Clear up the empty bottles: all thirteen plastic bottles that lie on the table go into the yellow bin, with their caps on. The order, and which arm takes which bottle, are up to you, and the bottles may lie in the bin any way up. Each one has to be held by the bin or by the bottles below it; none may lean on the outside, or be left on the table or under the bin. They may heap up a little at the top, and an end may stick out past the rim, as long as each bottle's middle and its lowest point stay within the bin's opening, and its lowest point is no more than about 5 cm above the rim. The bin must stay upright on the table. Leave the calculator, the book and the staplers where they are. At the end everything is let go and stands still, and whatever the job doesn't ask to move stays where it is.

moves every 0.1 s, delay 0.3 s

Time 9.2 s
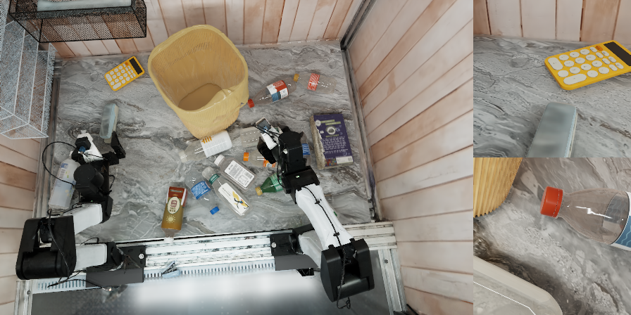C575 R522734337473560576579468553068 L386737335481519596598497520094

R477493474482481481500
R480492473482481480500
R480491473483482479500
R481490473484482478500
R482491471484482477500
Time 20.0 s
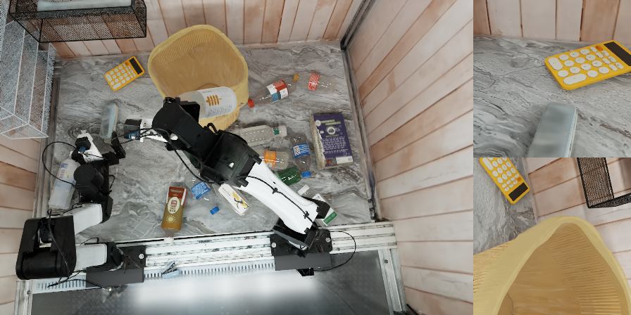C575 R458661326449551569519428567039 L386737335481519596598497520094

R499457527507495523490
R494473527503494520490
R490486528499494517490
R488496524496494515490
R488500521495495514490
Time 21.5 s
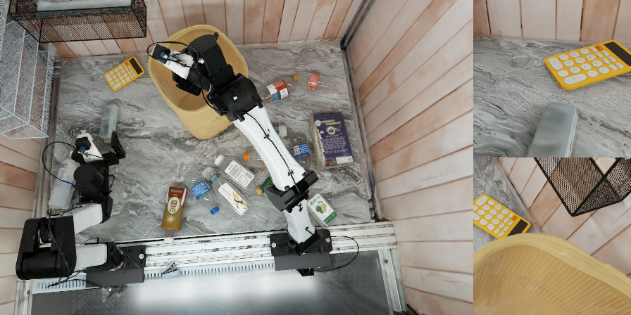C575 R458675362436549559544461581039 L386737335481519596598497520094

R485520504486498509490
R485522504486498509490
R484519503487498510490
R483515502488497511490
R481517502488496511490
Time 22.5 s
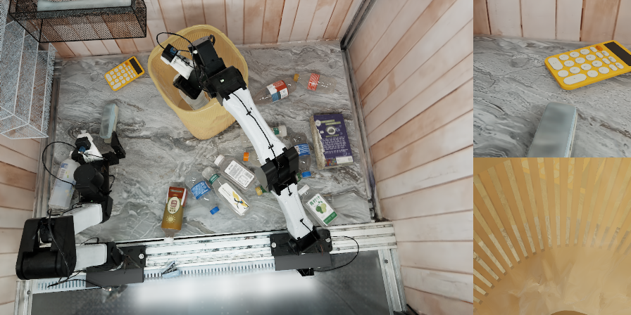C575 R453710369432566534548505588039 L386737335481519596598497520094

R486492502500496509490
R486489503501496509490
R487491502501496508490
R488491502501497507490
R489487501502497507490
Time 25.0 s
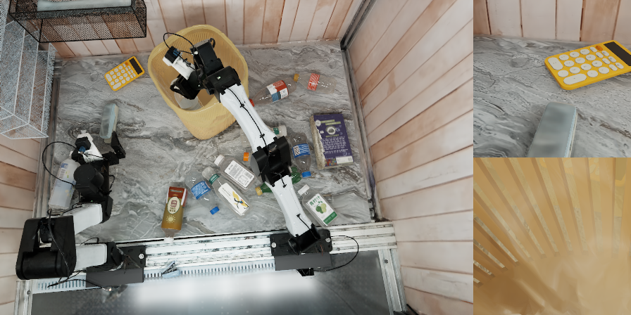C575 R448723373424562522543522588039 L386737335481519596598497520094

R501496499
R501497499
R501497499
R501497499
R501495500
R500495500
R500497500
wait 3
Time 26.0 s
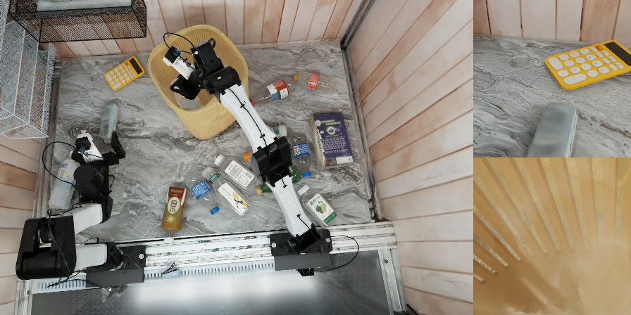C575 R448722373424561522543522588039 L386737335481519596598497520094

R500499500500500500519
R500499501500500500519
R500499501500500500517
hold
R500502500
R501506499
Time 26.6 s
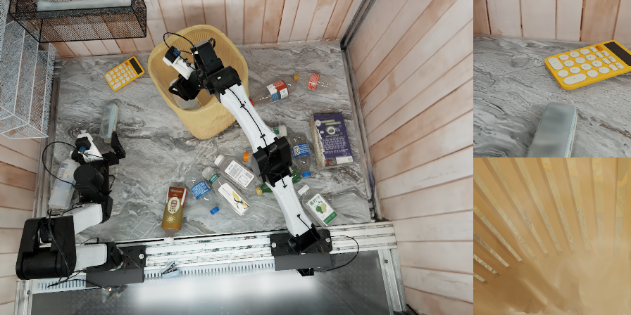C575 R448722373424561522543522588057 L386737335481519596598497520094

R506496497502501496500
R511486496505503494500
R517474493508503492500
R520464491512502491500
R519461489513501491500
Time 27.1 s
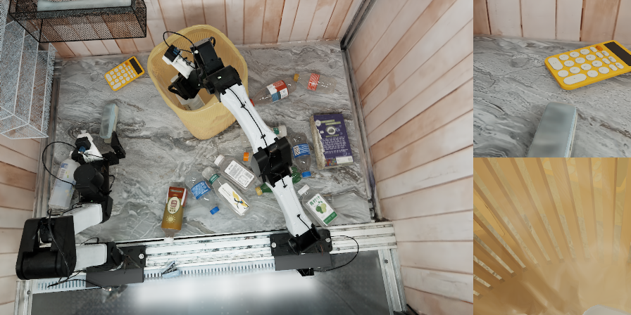C575 R448720373424561523544521588057 L386737335481519596598497520094

R518465488513500491500
R516471486512498491500
R515472485512497491500
R514472481512495491500
R514471478513494491500
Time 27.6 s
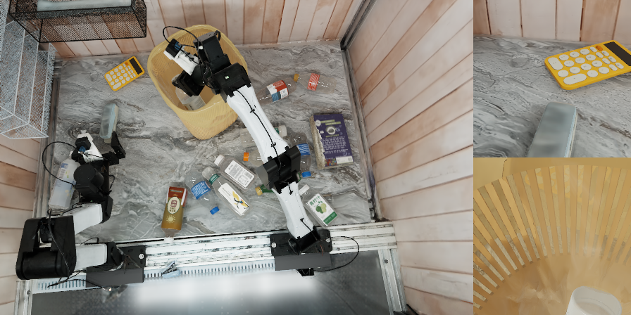C575 R455702370429562534547504588057 L386737335481519596598497520094

R511469472514491490500
R509468466515490490500
R504477462514488488500
R501485461514487487500
R498498460512486485500
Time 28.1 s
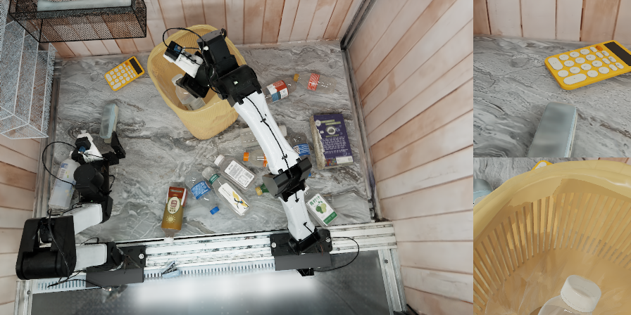C575 R460690362431561539541489591057 L386737335481519596598497520094

R497509461511485483500
R495517461510485482500
R495521462510484482500
R495525462509484481500
R495526464510484482500
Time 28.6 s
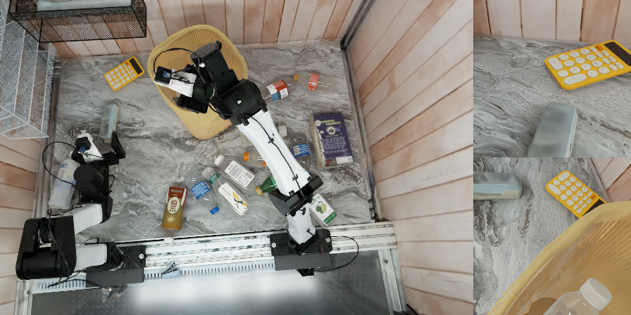C575 R459680345431562537522470593057 L386737335481519596598497520094

R496529465509484482500
R497531466509484482500
R496530467509485482500
R497531467509485482500
R497532467508485483500
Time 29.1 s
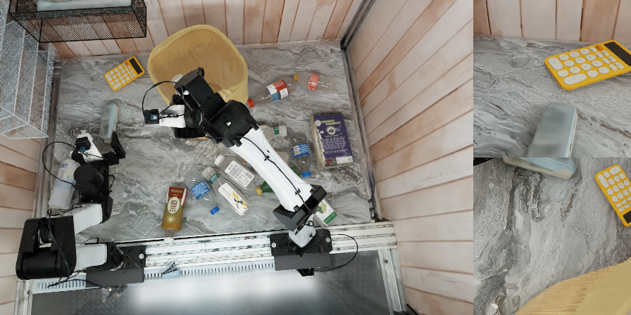C575 R456686328436571529495459591057 L386737335481519596598497520094

R498533467508484483500
R499532468508485483500
R499532468508484483500
R499533467508484483500
R500534468507485483500
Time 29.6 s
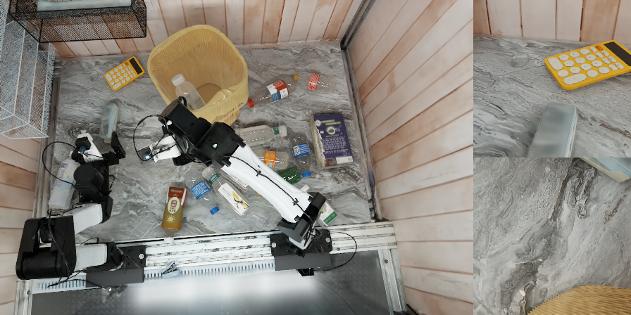C575 R453695313444580523470455584057 L386737335481519596598497520094

R501534467507485483500
R502533468507485483500
R503534468508484483500
R503533468508484484500
R503534468508484484500
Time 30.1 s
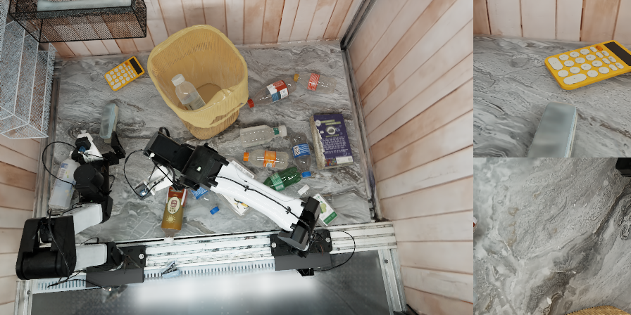C575 R450705298453586518446456572057 L386737335481519596598497520094

R503533468508484484500
R503534469508484484500
R503536469508485483500
R504540469507485482500
R503544470507485481500
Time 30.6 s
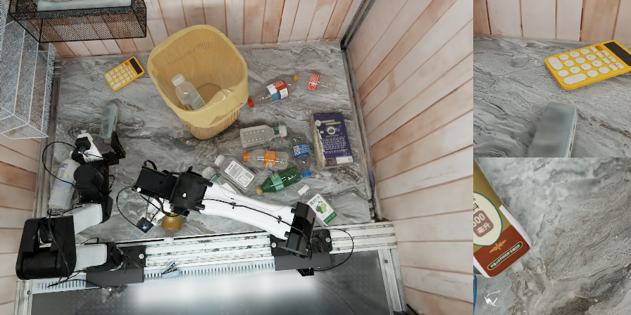C575 R449714284462591516427460555057 L386737335481519596598497520094

R504548470507484480500
R505548472507485480500
R507539481506489483500
R507535485506490485500
R508532487505492486500
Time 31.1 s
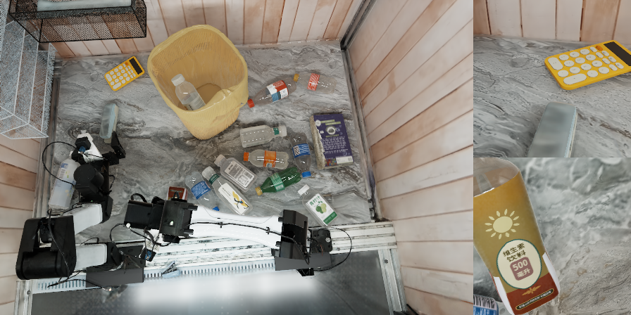C575 R447722269470594516413466536057 L386737335481519596598497520094

R508533486505492486500
R509532488504493486500
R509530492504494487500
R509528494504494488500
R509527494504495488500
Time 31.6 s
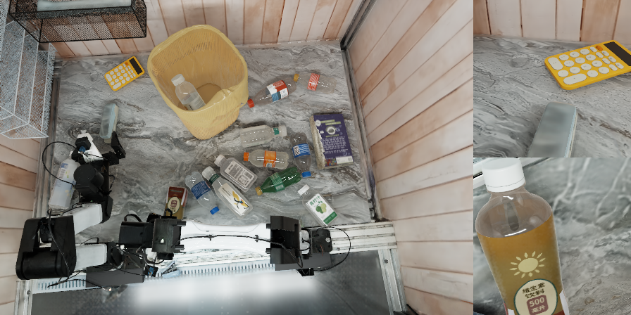C575 R446728261475596516407472525057 L386737335481519596598497520094

R509528493504494488500
R510527496504496489500
R510526497504496489500
R509525497504496489500
R508524497503496489500
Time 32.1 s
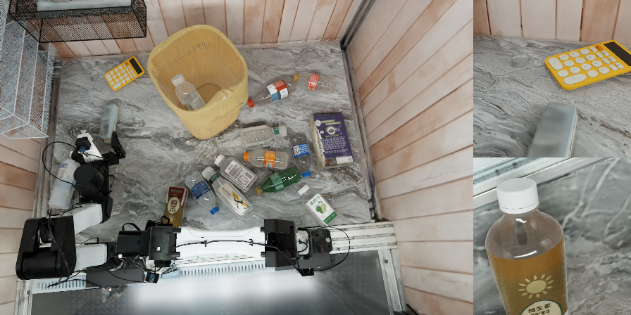C575 R446730258477596516406474521057 L386737335481519596598497520094

R508524498503496490500
R508521500503497491500
R508519500503497491500
R509519500503497491500
R509518500503497491500
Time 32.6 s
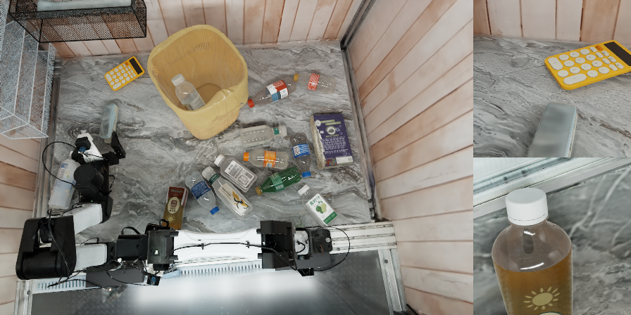C575 R446732256479596517405476519057 L386737335481519596598497520094

R508517501503498492500
R507512502502499494500
R505507502501499496500
R503502501
hold
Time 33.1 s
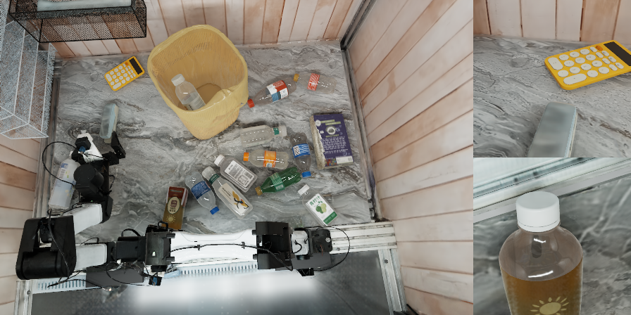C575 R447735256484597518403481516057 L386737335481519596598497520094

hold
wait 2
R495510498504501501500
R490521496508502502500
R483531492511502504500
R477535491511503506500
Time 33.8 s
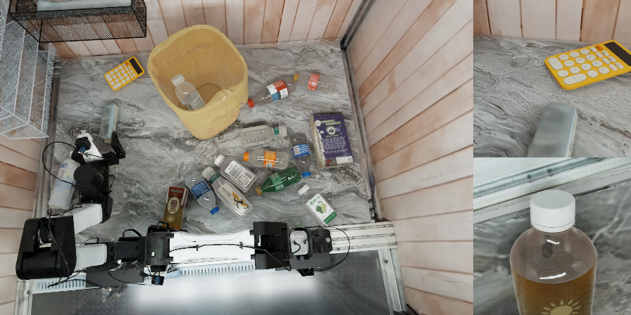C575 R448737257486597519403483515057 L386737335481519596598497520094

R476535493509503507500
R478531496506502507500
R483521498503502507500
R487517501502502506500
R489515502501502505500
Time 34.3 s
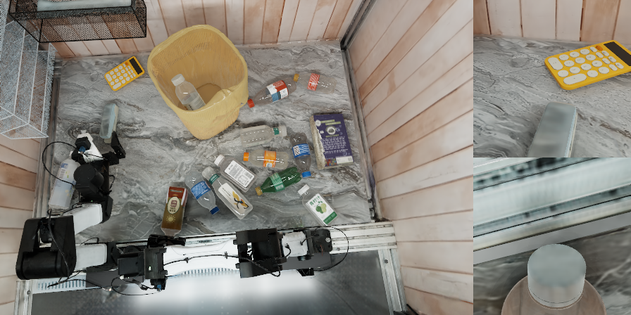C575 R445750253487595530402483511057 L386737335481519596598497520094

R492516503500502503500
R493515503
R495512504
R495510503500502502500
R496509503
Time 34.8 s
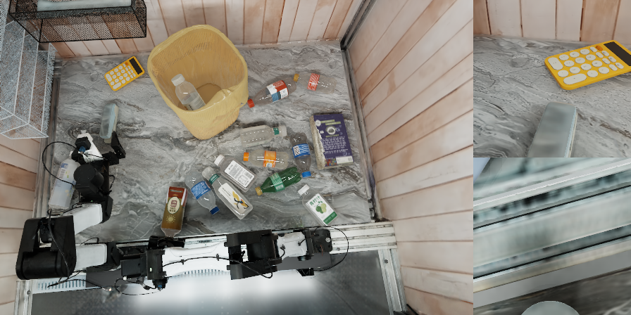C575 R443759253486594532402482511057 L386737335481519596598497520094

R495509503
R497509504500502501500
R497509504500502500500
R498507504
R497505504500502501460
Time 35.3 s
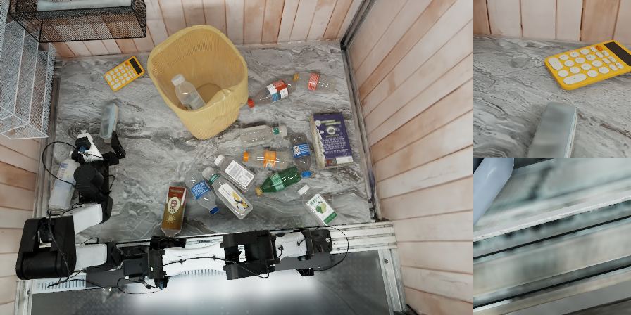C575 R443762253487594532402482511057 L386737335481519596598497520094

R497502503500502502460
R496501503500502502467
R497501503500502501479
R497501503500502501479
R497501503500502501479
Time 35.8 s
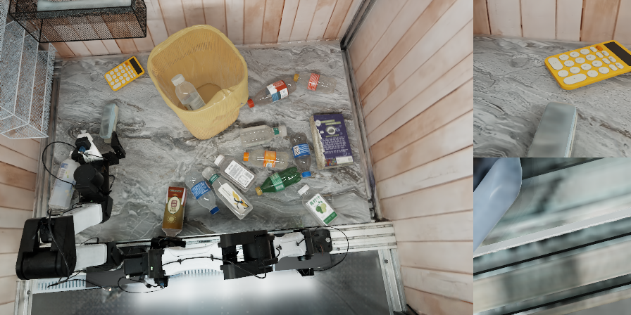C575 R444764253488594532402483511028 L386737335481519596598497520094

R497501502
R497501501
R498501500
R498500500
hold
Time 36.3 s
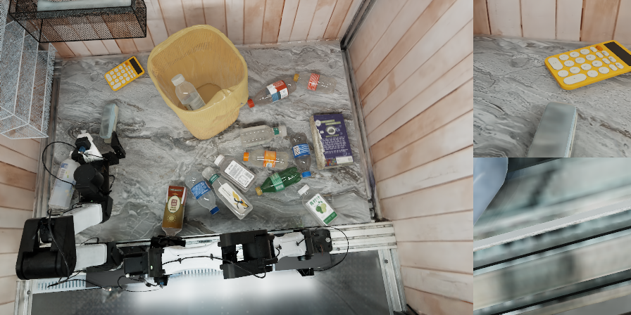C575 R443764254488594533402483512028 L386737335481519596598497520094

hold
hold
hold
hold
R507483496500500498490
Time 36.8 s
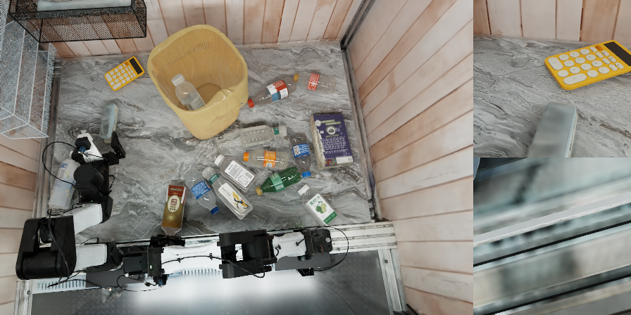C575 R443764255487593533402482513028 L386737335481519596598497520094

R515467494500500496490
R518449496501502498490
R519434500502505501490
R516423505502507508490
R513417511503509513490
R514420519504511515490
R515424525504512516490
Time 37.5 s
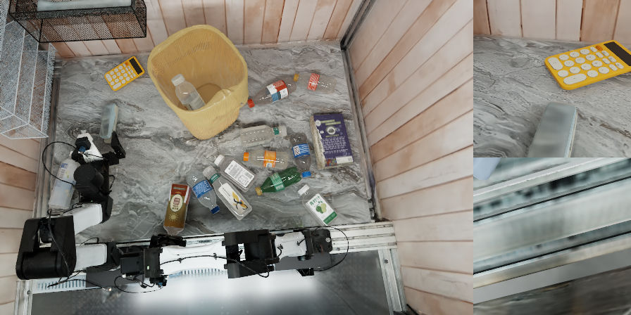C575 R446753255492594533403485518028 L386737335481519596598497520094

R515428531505513517490
R516429534505514517490
R515429534505515519490
R515429534505515520490
R517429534506515521490
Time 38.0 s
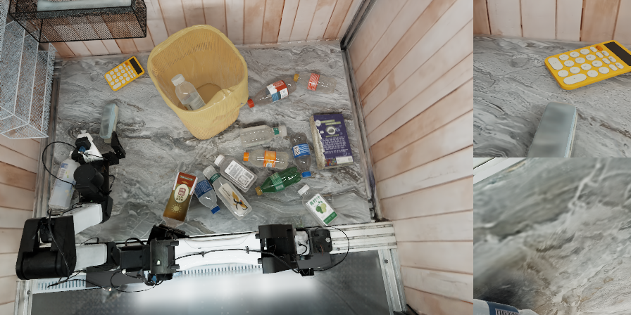C575 R449729262480591536410468531028 L386737335481519596598497520094

R517429535506515521490
R516429535506515522490
R516429535506515523490
R517429535506514523490
R517429535507514524490
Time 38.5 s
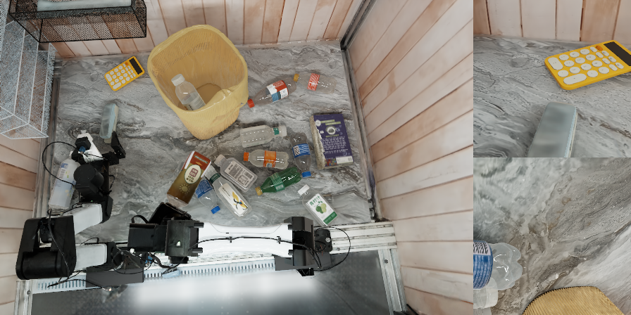C575 R453710274470585543424452544028 L386737335481519596598497520094

R516428535507513525490
R515427535507513526490
R512426536506512528490
R510425538506511529490
R509427539505510530490
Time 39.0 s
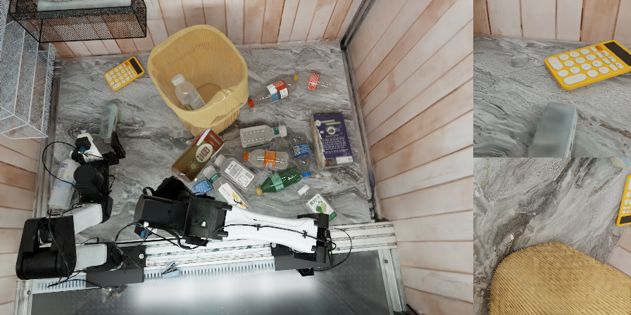C575 R456691287460575552446435553028 L386737335481519596598497520094

R507427538505509531490
R505430537505507531490
R503432538505507531490
R501441537504506529490
R498447536504506527490
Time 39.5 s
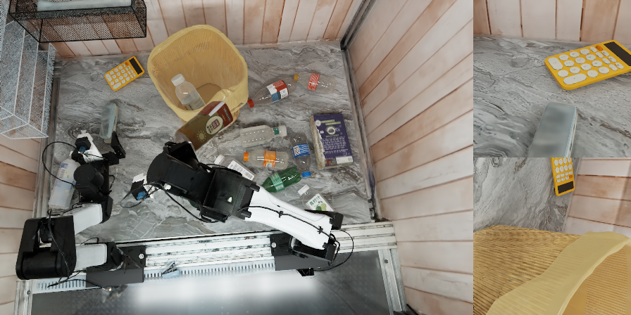C575 R459671305451561562475422557028 L386737335481519596598497520094

R497453534503505526490
R496453533503504527490
R498453533503504528490
R499453534503504528490
R498457535502504528490
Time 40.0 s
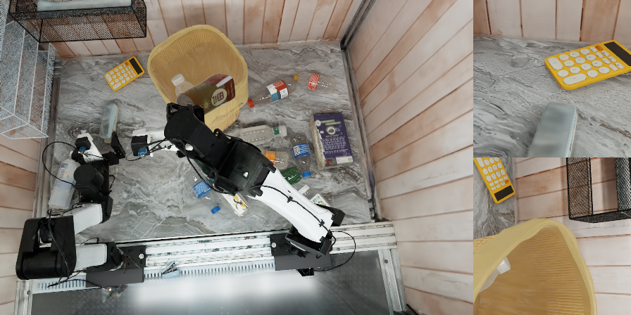C575 R461657322446547569503419558028 L386737335481519596598497520094

R498462536501504527490
R498473535498504525490
R498480534497504523490
R497489531495504521490
R497494528493504520490
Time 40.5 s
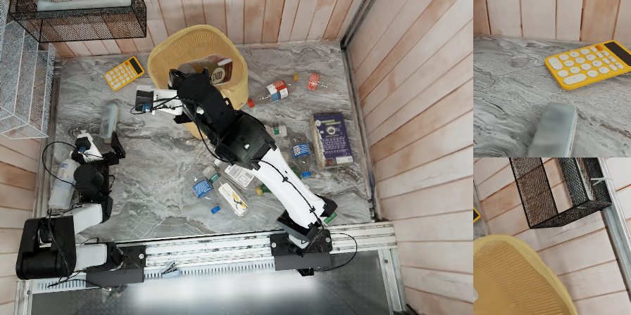C575 R462652339443538573527425560028 L386737335481519596598497520094

R497499525492505519490
R497501523491505518490
R497504521491506517490
R497508521490507516490
R498511521490507515490
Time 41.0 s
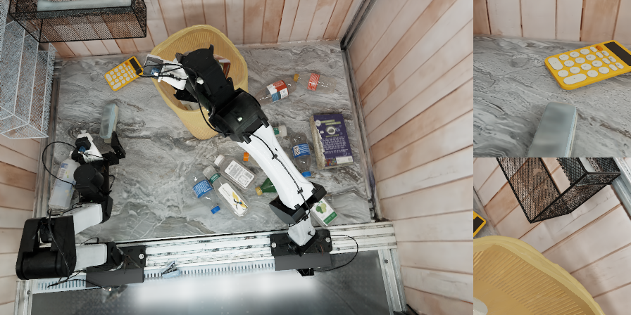C575 R462660354444541572543440567028 L386737335481519596598497520094

R498513521490508514490
R499516521490508513490
R498519521490508512490
R499521520490509511490
R500522520490509510490
